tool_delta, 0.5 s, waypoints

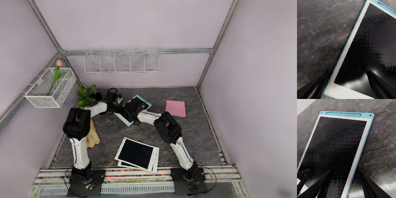R -85 851 534, -1 80 60, 90 27 -35, 68. L -234 854 582, 25 87 42, 95 -13 -30, 90. Camera 874, 0 77 64, 100 0 0

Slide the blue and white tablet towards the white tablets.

R504490501498498499499 L497510497500498499500
